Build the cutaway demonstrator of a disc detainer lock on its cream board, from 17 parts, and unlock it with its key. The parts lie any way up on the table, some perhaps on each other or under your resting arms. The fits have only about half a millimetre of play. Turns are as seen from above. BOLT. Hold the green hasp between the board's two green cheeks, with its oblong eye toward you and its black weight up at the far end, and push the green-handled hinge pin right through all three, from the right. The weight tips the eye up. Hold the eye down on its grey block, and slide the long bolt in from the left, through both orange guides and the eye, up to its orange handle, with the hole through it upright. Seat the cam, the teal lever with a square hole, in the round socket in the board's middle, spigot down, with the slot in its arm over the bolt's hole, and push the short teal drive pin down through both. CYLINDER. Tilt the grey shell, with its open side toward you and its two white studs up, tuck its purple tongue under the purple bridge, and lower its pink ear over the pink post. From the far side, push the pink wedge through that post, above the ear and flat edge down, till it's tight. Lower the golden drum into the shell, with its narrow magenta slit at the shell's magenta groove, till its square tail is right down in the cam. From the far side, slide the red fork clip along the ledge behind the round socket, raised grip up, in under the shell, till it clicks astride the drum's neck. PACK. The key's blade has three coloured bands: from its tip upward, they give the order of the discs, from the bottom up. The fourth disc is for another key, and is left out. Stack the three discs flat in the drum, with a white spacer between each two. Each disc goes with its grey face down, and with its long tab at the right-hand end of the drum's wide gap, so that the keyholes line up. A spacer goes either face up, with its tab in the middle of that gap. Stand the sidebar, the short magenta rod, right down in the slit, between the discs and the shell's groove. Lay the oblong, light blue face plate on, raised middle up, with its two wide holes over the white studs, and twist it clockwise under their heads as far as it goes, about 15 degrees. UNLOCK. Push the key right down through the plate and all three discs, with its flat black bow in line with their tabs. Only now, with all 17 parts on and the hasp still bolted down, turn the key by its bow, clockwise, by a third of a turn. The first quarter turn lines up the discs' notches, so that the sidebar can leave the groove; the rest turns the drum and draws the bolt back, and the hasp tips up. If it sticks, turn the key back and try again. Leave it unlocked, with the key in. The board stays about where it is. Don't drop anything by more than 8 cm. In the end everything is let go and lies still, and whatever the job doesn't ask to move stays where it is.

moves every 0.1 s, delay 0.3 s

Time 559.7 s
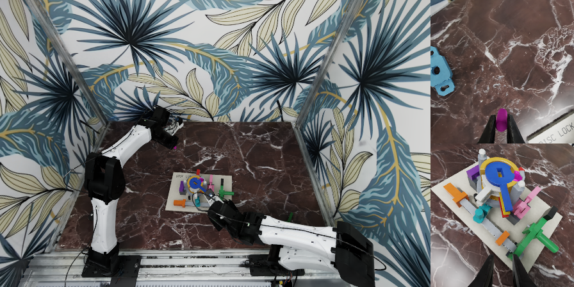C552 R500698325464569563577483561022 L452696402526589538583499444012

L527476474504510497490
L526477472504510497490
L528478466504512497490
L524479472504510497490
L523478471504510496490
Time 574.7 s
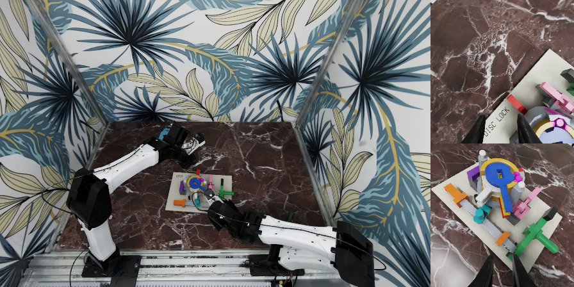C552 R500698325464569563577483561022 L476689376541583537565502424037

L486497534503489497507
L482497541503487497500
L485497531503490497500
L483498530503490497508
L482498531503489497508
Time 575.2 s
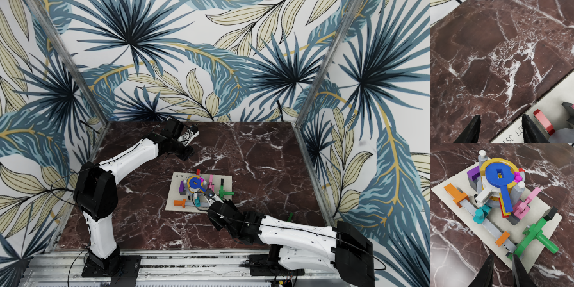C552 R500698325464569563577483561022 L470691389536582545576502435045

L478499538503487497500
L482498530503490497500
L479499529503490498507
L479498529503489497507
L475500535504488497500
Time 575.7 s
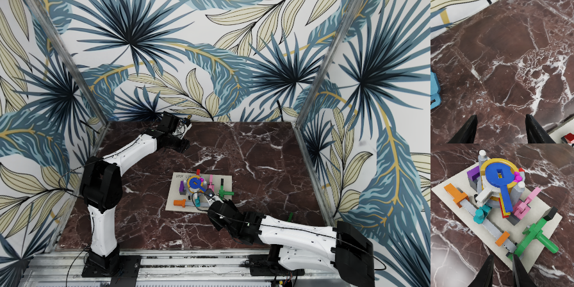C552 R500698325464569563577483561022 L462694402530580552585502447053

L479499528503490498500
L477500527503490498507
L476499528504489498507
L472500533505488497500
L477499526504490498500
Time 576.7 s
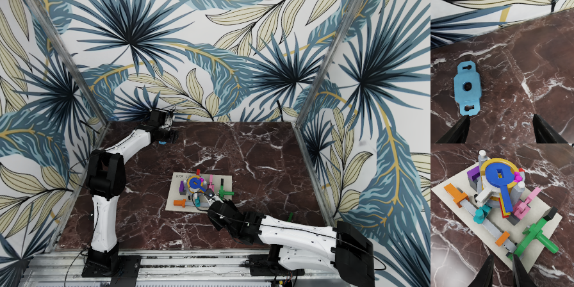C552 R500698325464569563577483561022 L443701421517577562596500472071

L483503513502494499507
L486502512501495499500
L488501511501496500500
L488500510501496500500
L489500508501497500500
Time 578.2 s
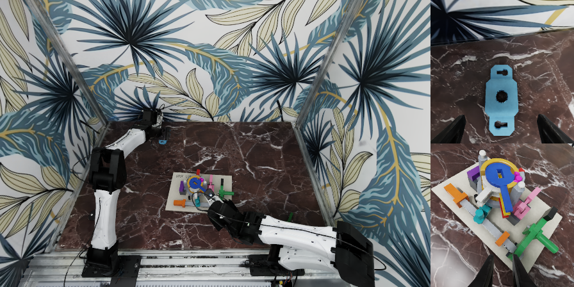C552 R500698325464569563577483561022 L428708430508576564599499489079

L499498502
hold
L499502498
L500502498
L500502498
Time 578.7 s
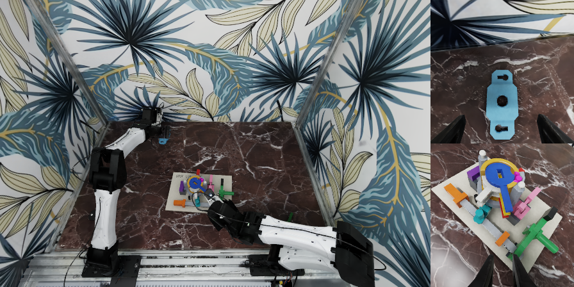C552 R500698325464569563577483561022 L428706432508575566599498489079

L500502498
L500502498
L500502499
L500502498
L500502499
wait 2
L501513504500500501507
L501522507500500501507
L501527510
L502522511
L502506512504501500500
L502496515506501500500
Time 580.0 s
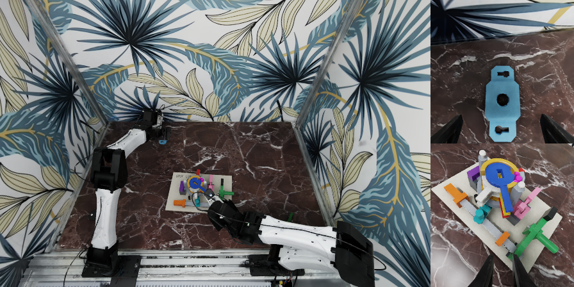C552 R500698325464569563577483561022 L428712432508577563599499489086

L502492517506501500500
L502494516506500500500
L501499512504500500500
L501502509502500500500
L501502509
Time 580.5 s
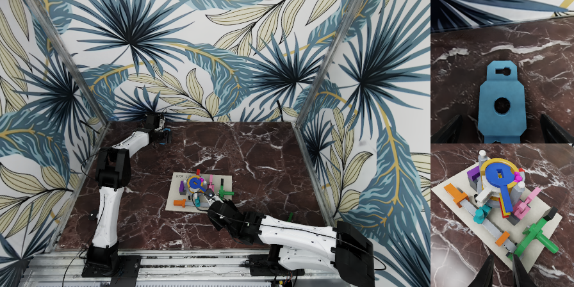C552 R500698325464569563577483561022 L428719434508578563599499489086

L501502508
L501500506
L501498506
L501499505
L500499503
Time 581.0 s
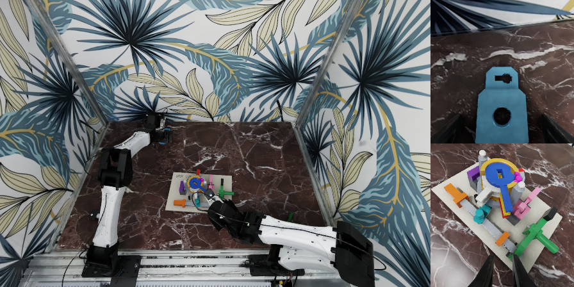C552 R500698325464569563577483561022 L429721436508577563599499489086

L500499502
L500499502
L500499502
hold
hold
hold
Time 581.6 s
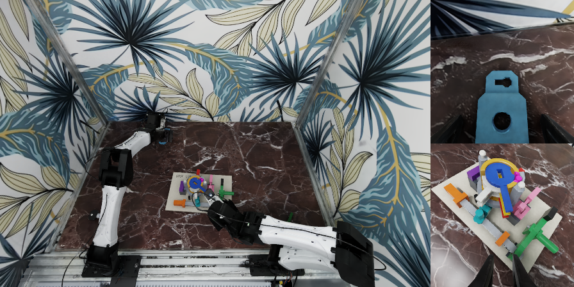C552 R500698325464569563577483561022 L429721437508576564599499489086

hold
R497489502498492500500 L500499500501501500460
R494478505496485499500 L500499499500501500460
R493488507495478498500 L500499499500501500475
R493504506495473497500 L500499499500500500488
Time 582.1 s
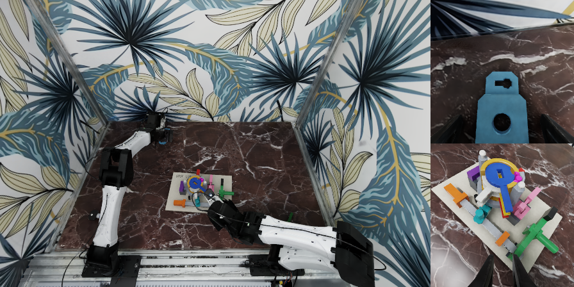C552 R499698325464569563577484562022 L429721437508576564599499489076

R497521504495469497500 L501499499500500500488
R497523504496468499500 L501499500500500500488
R497517504499470502500 L503484498501501500490
R494509502501472505500 L505470497
R494506501503474506500 L507457496501502501490
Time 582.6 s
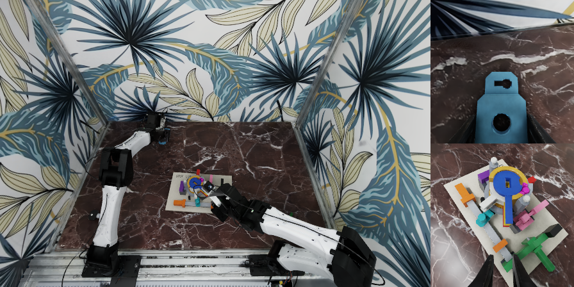C552 R500696330453573549562487578022 L429721437508576564599499489054

R497503501505477507500 L518454487500508501490
R501501501507479508500 L528451480500514501490
R502499501507480509500 L535452478501517500490
R503498502508481510500 L543459473500520500490
R503498501509481510500 L546468469499521500490
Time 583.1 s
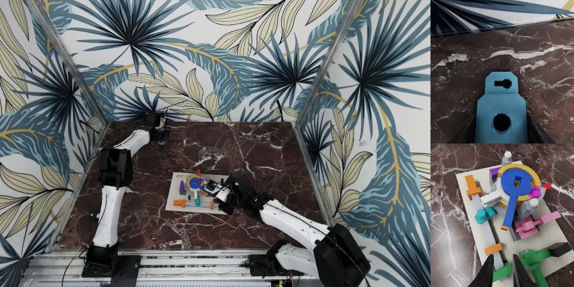C552 R501700334439571536540489591022 L429718435508579561599500488054

R503499500509482510500 L544474467498521500490
R504499500509484510500 L542473465499522500490
R506499501509485510500 L540470464501522499490
R507499501509486510500 L539467464501521499490
R507507500508488508500 L539466463502522499490
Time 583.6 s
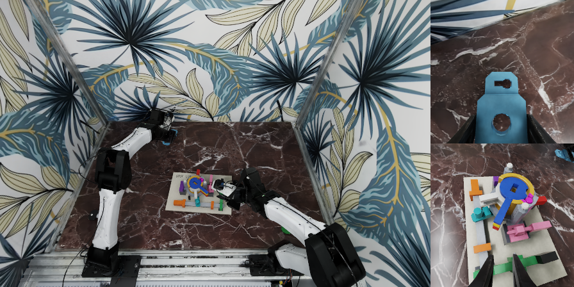C552 R504699338427561531526483595022 L441710426519581555594500466054

R506514498507491507500 L539467463502522498490
R506519497505493506500 L535471461502521498490
R504512496504495505500 L534472460501521498490
R501503497504496504500 L533473458502521498490
R499498496503496504500 L532473459502521497490
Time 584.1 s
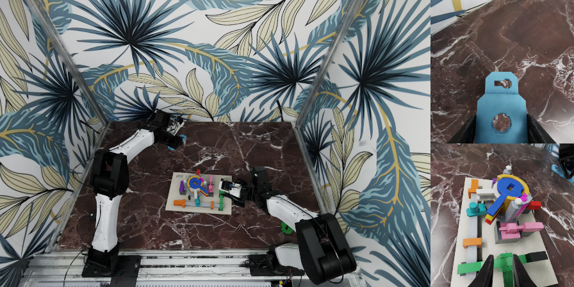C552 R508703341419552529518476595022 L454704411532582546582500443054

R499500495501497503500 L531473456502521497490
R500502494499497502500 L531473455502522496490
R501503494498498502500 L529474455502521496490
R501504494498498501500 L528475453501521496490
R501504495 L527475452501521496490
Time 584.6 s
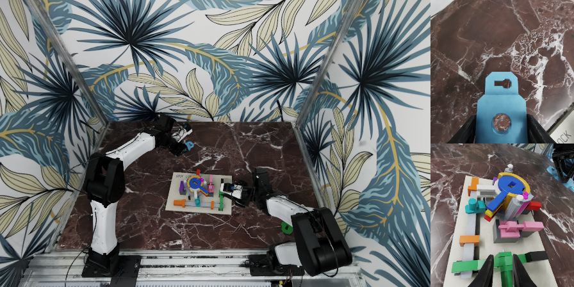C552 R508703342417548529517472594022 L462701399541583538568500427054

R500502497 L525477452501521496490
L523478450501521495490
L522478448501522495490
R501502499 L520479448501521495490
L520479447501522494490
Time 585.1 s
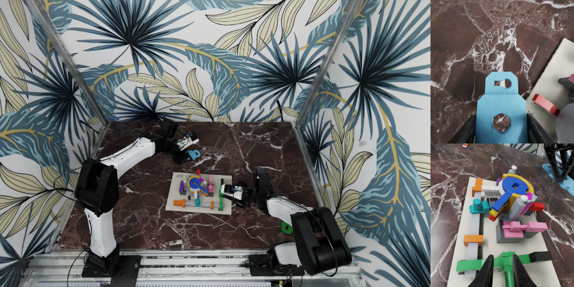C552 R508703341416547527515473595022 L471696382551582527548499412054

L519480446501522494490
L517481447501521494490
L513483460501516495490
L511483464501514495490
L510484468501513495490
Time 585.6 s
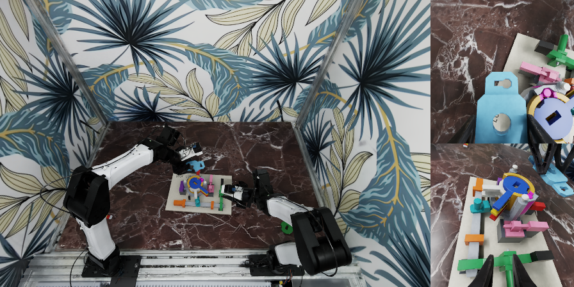C552 R508704341416548527515473595022 L475693367557581516529498404054

L509486466501513495490
L509485468501512495490
L508490475500509495490
L507494482500506495490
L506498486499504496490
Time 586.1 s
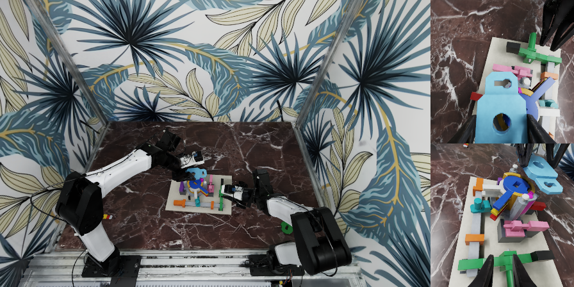C552 R508704340416548527515474595022 L478691357560579509515500401054

L506498488500504496490
L508496491501504495490
L508497492501504495490
L508496492501504495490
L508494492501503495490
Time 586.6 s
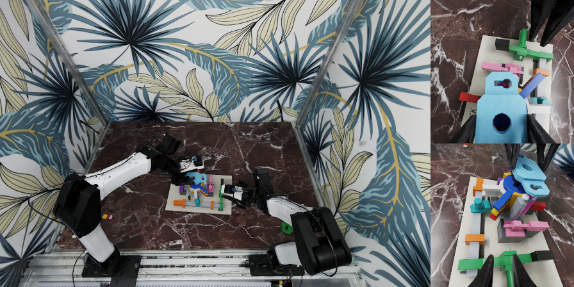C552 R508704340416548527515474595022 L477693353560580506511499401054

L508493492500503496490
L507493491500503496490
L506493491499503497490
L506493491499503497490
L505493491500503497490
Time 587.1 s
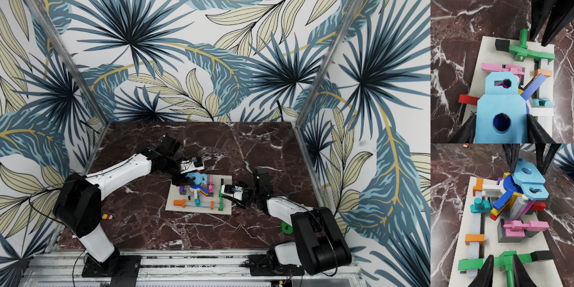C552 R508704340416548527515474595022 L478694354561579507511500401054

L504494493500502497490
L502494496
L501495500
L501498501
hold
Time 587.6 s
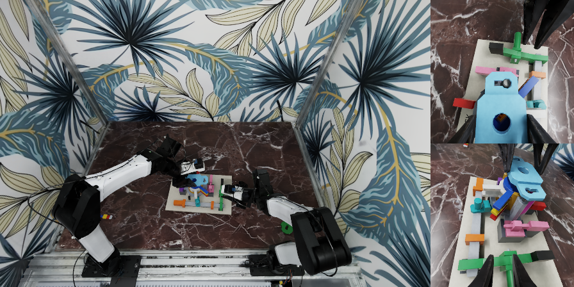C552 R508704340416548527515474595022 L479694351563577504508499400054

hold
hold
hold
hold
L498500502
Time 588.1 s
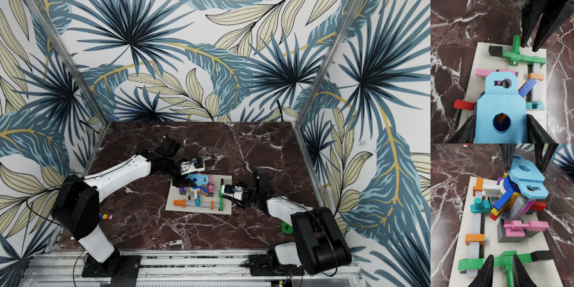C552 R508704340416548527515474595022 L480693351564577505508499400054

L496500504500498501490
L495503504
L495506504499498500490
L496506504
L497506503
L497505504
L497506503
L496508503
L496509503
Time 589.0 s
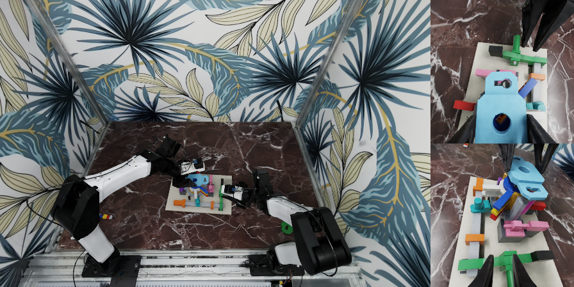C552 R508704340416548527515474595022 L480693351565576505508500400054

L496509503
L497511503
L497514503
L497515503
L499513501
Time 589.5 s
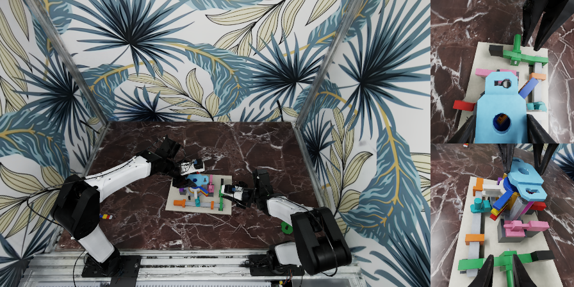C552 R508704340416548527515474595022 L480694351565576505508500400054

L500511500
L500510500
L499509501
L499508502
L498508501497499502490
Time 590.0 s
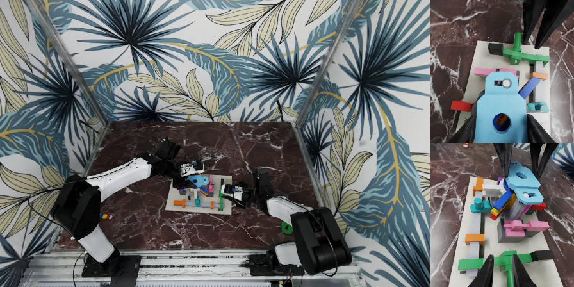C552 R508704340416548527515474595022 L480696351565576506508501400054

L498508501
L498507501
L499505501
L499503501
L499502501
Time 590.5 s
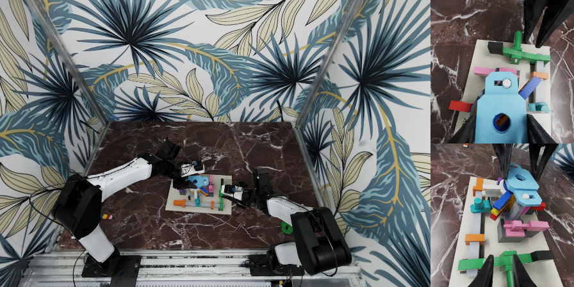C552 R508704340416548527515474595022 L480697351565576505508500400054

L499503500
L500502500
L500500500
hold
hold
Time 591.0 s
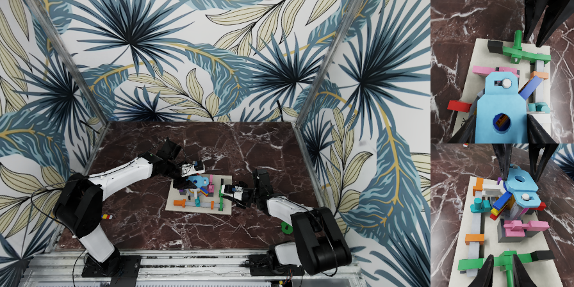C552 R508704340416548527515474595022 L480697351564576505509499400054

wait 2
L496502501500499501490
L492503502500498502490
L490507500499498504490
L488510498498498505490
L487513496497498506490
L485516495497497507490
L488510496498504505490
L491504496499511504490
L491504497499515503490
L491504495499516504490
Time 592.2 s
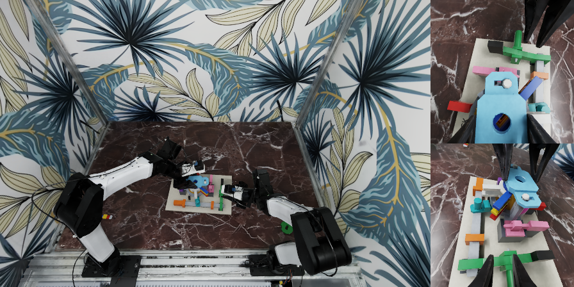C552 R508704340416548527515474595022 L480697351564576504508498400054

L491504494499516503490
L491504492499517503490
L493503494499516502490
L493502497500515502490
L500500500500500500490
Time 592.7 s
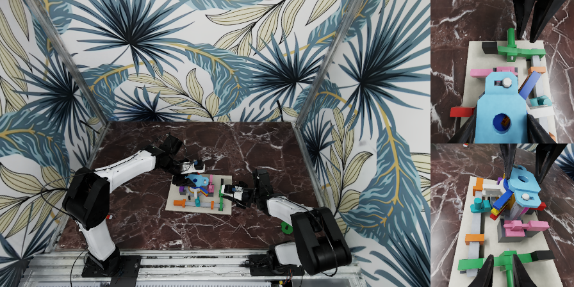C552 R508704340416548527515474595022 L479697352564577492491498400054

L500500500500500500490
hold
hold
hold
L498497500501499501490
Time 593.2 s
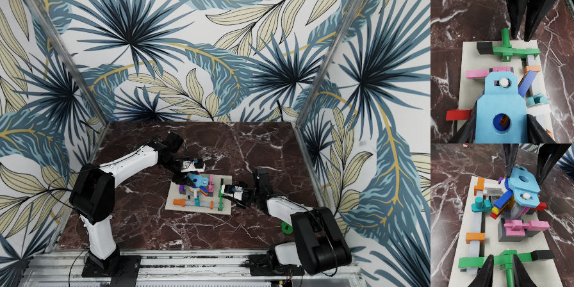C552 R508704340416548527515474595022 L479697353563577488488494401054

L497493501502498501490
L496496500503497502490
L496499498505497503490
L494502495505497504490
L492505492504497505490
L490504493502505504490
L489504494500512504490
L491503497499515503490
L494502498499516502490
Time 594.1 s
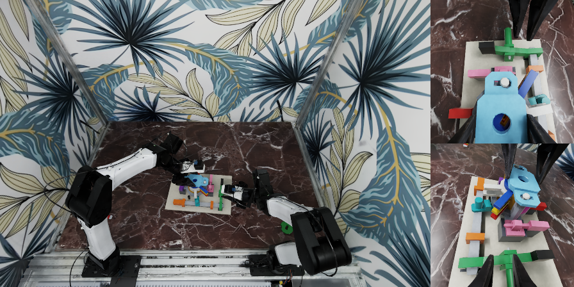C552 R508704341416548527515473595022 L479697353563577492490498401054

L496494500503513500490
L498486505508508498490
L498490504507505498490
L499493503507505499490
L498496501506506499490
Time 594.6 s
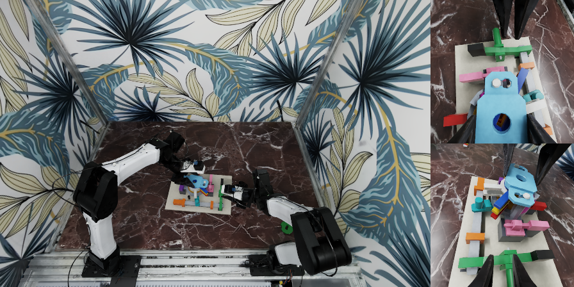C552 R508704341416548527515473595022 L479697352561577482478495403054

L498498499505506499490
L498501498504506500490
L498503497504506500490
L498504496503506500490
L498504496503506500490
L498504497503506500490
L498504497503506500490
L498504497503506500490
L498504497503506500490
L498504497503506500490
L498504497503506500490
L498503498503505500490
R507491511497505499500 L498502499502504500514
R515483521495510498500 L498501501500503500500
R521475530493514497500 L499499502497499501500
R516477524495511498500 L500498503494494502490
R517477519493511498500 L500498502493493502512
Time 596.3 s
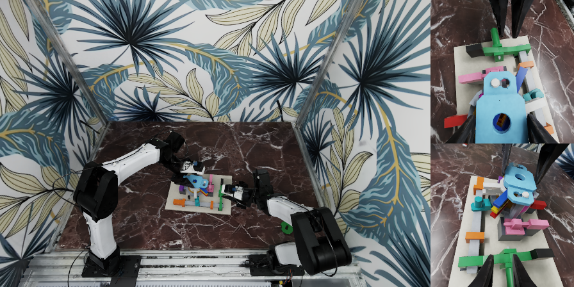C552 R509704342417549528517475595022 L479697351561577482473498404061

R520478517492512498500 L499498501493493502516
R526472522492515498500 L499498502494492502511
R519475517494511499500 L500495503495492501500
R520475513494511499500 L501492504496492501500
R523475510492512499500 L501492504496493500500
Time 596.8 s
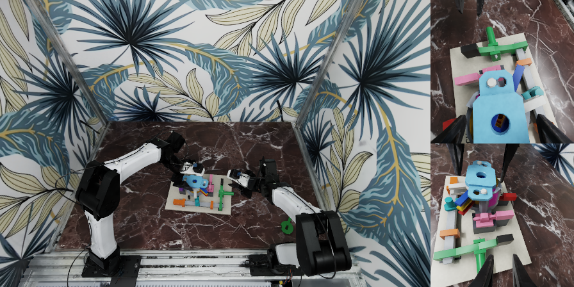C552 R517696352424553538531479593022 L479699351560577479470498405078

R528469513493514499500 L501492504497494500500
R530463512494515499500 L501494503498495500500
R530463508493515499500 L501496501498496500500
R530465505492515500500 L501497500
R535460501491517500500 L491481499501501499500
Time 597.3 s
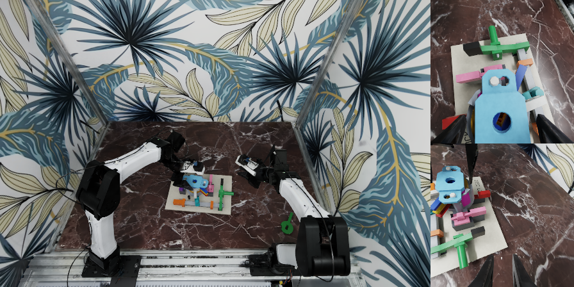C552 R527686360432557546545482588022 L479698352560577480474495404078

R540455497490519500500 L480466498502503499500
R543449490490521500500 L465457505506502502500
R543448483489522500500 L456453509511502505500
R534457476489520501500 L452474504511501509495
R527466473489518501500 L452497497509501513495
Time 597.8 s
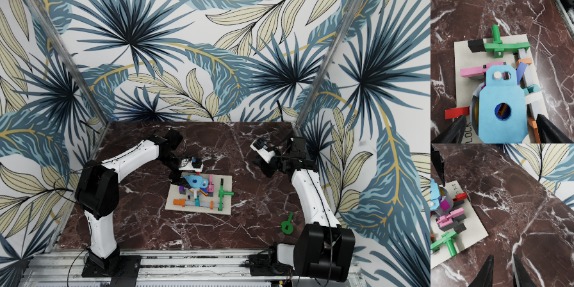C552 R542671365444561557563487576022 L475694353560578480478493403078

R521473471489516502500 L453515492507501515500
R516479476491512502500 L462520492505502514500
R515476476493512501500 L461517493506501513495
R514474474494513501500 L459513494508501513495
R516469472495514501500 L453512493509500514500
